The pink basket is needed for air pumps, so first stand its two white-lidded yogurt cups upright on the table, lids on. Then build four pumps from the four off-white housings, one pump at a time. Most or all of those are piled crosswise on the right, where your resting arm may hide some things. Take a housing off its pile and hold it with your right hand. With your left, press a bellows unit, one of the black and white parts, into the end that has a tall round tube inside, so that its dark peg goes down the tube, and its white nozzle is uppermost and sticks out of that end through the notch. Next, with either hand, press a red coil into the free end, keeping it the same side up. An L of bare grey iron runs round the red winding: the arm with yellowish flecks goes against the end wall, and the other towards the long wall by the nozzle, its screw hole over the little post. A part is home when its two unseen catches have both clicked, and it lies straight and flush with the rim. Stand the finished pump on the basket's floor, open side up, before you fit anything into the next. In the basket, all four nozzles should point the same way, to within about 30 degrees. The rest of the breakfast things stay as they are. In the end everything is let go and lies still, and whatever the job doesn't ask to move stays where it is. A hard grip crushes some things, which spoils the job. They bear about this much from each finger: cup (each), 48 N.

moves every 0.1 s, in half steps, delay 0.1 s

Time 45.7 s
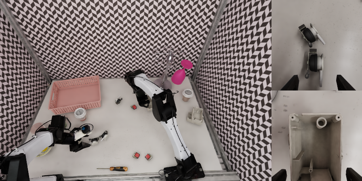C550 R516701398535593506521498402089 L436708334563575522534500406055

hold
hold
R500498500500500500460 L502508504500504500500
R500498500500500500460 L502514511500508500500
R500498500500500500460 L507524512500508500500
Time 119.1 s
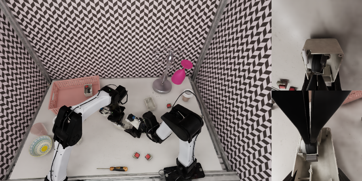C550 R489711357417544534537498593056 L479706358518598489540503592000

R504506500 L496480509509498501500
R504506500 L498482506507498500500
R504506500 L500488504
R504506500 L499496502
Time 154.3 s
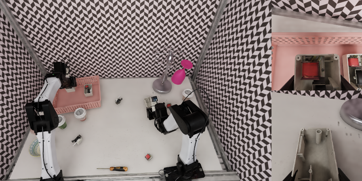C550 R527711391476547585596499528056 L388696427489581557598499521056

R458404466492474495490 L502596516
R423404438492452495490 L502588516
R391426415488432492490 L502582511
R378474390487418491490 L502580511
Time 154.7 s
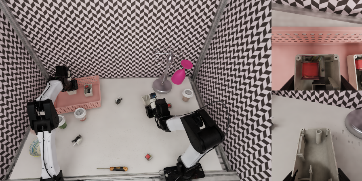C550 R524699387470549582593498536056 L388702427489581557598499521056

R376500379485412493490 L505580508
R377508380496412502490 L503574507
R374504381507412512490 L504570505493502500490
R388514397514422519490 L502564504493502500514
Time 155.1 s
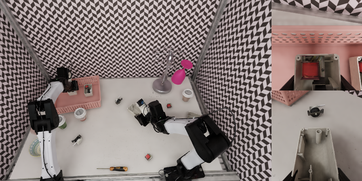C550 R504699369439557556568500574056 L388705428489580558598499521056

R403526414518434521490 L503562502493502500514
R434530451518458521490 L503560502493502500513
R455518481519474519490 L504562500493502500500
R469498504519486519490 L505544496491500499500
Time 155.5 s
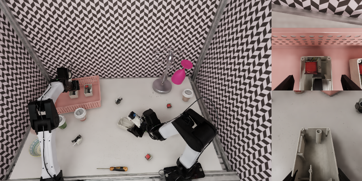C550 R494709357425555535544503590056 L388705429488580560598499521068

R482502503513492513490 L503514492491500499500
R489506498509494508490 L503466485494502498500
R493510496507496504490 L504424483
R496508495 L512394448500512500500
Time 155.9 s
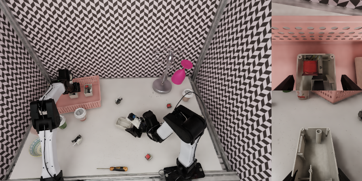C550 R491711358419547536540500592056 L388711429489582556598499521068

R497508493 L523368413500520500500
R501508491 L532348376502528501500
R501508491 L538334367507534500500
R501508491 L539362354509540501486
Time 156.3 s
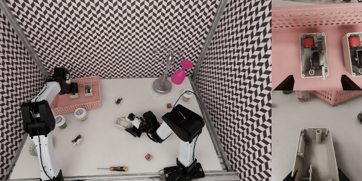C550 R490711358418545536540498592056 L391700418493584553599499515068

R501508491 L541400341506542499486
R501508491 L542448327503546499492
R501508491 L543472326504548498500
R500508493 L548484326508550498500
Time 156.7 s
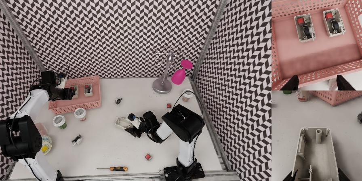C550 R490711358418545536540498592056 L397683394503582557600498497055

R502508494 L549482332513550499500
R502508494 L551500340517550499500
R500508496 L550522344518548497500
R502508497 L549558353516546498500
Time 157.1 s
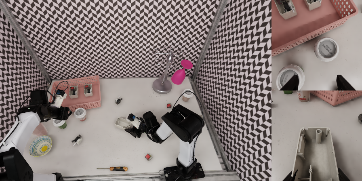C550 R490711358418545536539498592056 L403684365516581556597497476055

R502508497 L547578364517544496500
R502508497 L542576387518540497500
R502508497 L537568405520538499500
R504508498 L530542443520530499500
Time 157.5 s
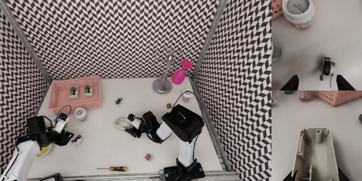C550 R490711357418545536539498592056 L409700338528579554591496459055

R504508498 L525526469517524499500
R502508497 L518514490514518500500
R504506498 L513512499513512499500
R504506498 L509504501508508498500
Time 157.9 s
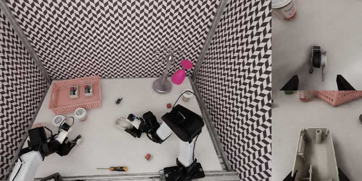C550 R490711357418545536539498592056 L412706332532577555587498451055

R504506498 L507500500507506497500
R504506498 L507494500507504497500
R503506499 L508494498505504496500
R503504499 L509496497503504495500
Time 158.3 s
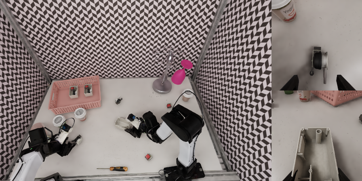C550 R490711357418545536539498592056 L412707333532576556586501449055

R503504499 L510494495503504495500
R503504499 L508496495
R501504498 L506498494
R501504498 L505500496
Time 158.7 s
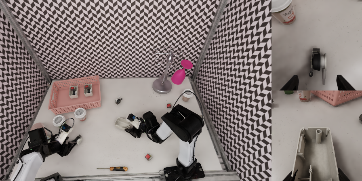C550 R490711357418545536539498592056 L412706333534574558586501448055

R503504499 L503502495
R503504499 L502502497
R501504498
R501504498
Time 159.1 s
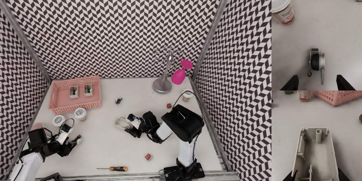C550 R490711357418545536539498592056 L413706333535574557585500448055

R503504499
R501504498
R501504498 L501510506499504502500
R503504499 L504518512499508502500
R501504498 L505530515500508500500
R501504498 L504536519
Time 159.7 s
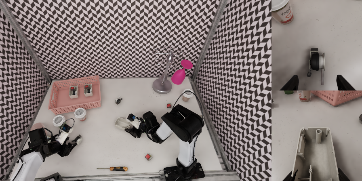C550 R490711357418545536539498592056 L413707333535574557585499447055

L505530518505504503500
L503518521509502504500
L498506522509500504500
L495502518508498503500
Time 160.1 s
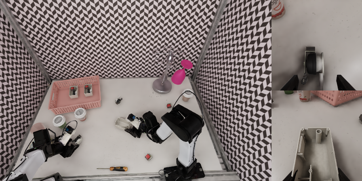C550 R490711357418545536539498592056 L414714333538576553583497445055

L496498514505498503500
L498498511
L497500508
L497500508
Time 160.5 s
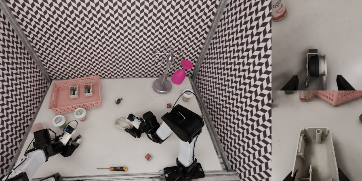C550 R490711357418545536539498592056 L414714334537574555583499445055

L497500505
L498502503
hold
hold
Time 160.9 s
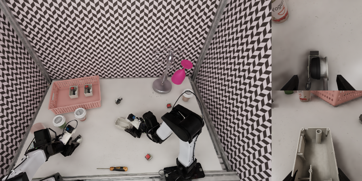C550 R490711357418545536539498592056 L414714335537574556584500445055

hold
hold
hold
hold
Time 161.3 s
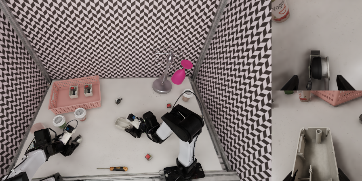C550 R490711357418545536539498592056 L414714335536575556584500446055

L501500498500500500460
L501500498500500500460
L500500500500500500465
L500498500500500500481
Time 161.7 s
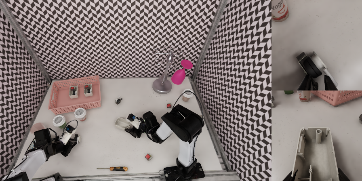C550 R490711357418545536539498592056 L414714335536575556584500446015

L500498500500500500490
L500498500500500500491
L500498500500500500491
L500480500
L500464500
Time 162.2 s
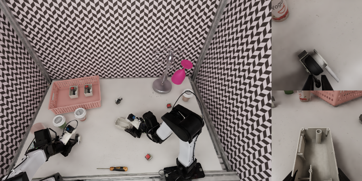C550 R490711357418545536539498592056 L414714335536575556584500446010

R501504498 L513422520498512503491
L525388542497522508491
L544366564492538512491
L557370567486546515491
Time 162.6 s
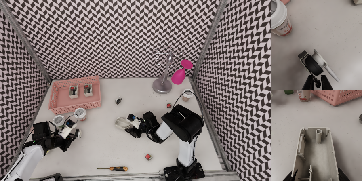C550 R490711357418545536539498592056 L417701340539575554579503439010

L574394567479558518491
L585412564478568519491
L603450554480580516491
L616482546481590511491
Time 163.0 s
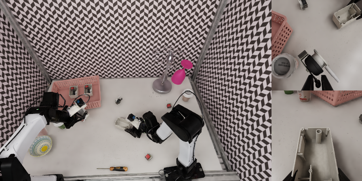C550 R490711357418545536539498592056 L428683355546579540561505421010

L631512525485596505491
L643522511486600496491
L647542493493598486491
L648558481495592478491
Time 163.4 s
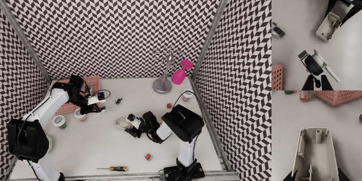C550 R490711357418545536539498592056 L452683367553584508512501401010

L624568473496578473491
L606566476496564473491
L569542485499544476491
L544524490501528479491
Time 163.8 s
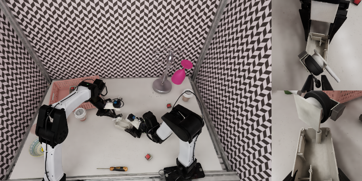C550 R490711357418545536539498592056 L472697364557580483474498404010

L524512496502516482491
L517512499501510487491
L511512498498508489491
L509514494494506491491
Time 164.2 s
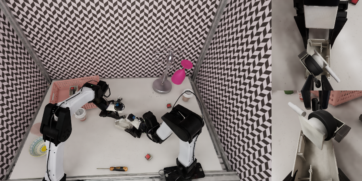C550 R490711357418545536539498592056 L475699365560578481466503406010

L508512491493504493491
L507508490493504493491
L507506490493504493491
L505506489493504493491
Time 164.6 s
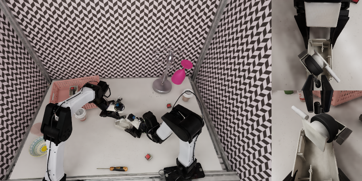C550 R490711357418545536539498592056 L475699365560577481466503406010

L505506489492502495491
L501504491492502497491
L500502493
L499500494
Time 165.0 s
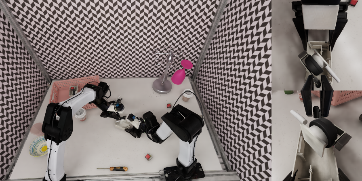C550 R490711357418545536539498592056 L476700364562575478464502407010

hold
L499494502
L500496504
L500496504
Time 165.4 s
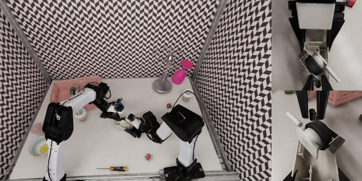C550 R490711357418545536539498592056 L476701363562575476464500407010

L501496506
L501496506
L501498503
hold
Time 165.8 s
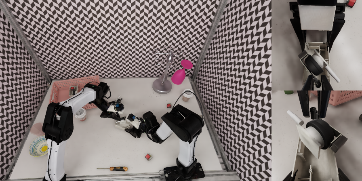C550 R490711357418545536539498592056 L476700363562575476464500407010

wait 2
L482496495
L466492490
L446494458498500499491
L427492432497500498491
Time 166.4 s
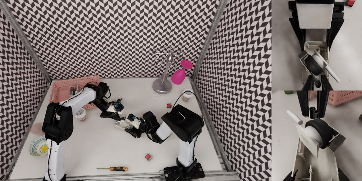C550 R490711357418545536539498592056 L475701362562575475463500407010

L428486408497500493491
L442482405502502489491
L460504422504504491491
L475526443504504491491
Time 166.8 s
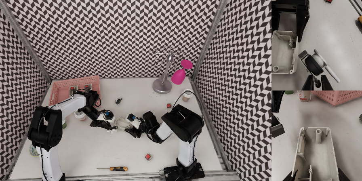C550 R490711357418545535539498592056 L463702347562573471464493407010

L489544476507502493491
L494554494509500494491
L500544507510500495491
L501540510508500495491
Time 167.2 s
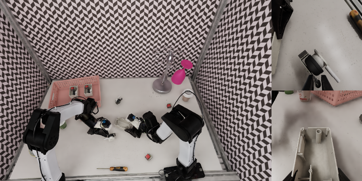C550 R490711357418545535539498592056 L461708341562572469463493408010

L500536507
L497532501
L497522498
L497514498
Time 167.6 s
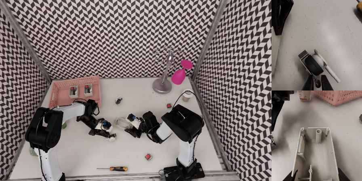C550 R490711357418545535539498592056 L461713342563572471462496408010

L497508498
L496508495
L496508495497498498514
L497508493497498498510
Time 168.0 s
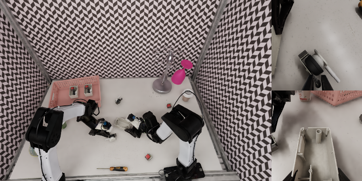C550 R490711357418545535539498592056 L462714343563572472462498408011

L497506493498498499507
L498504496
hold
hold
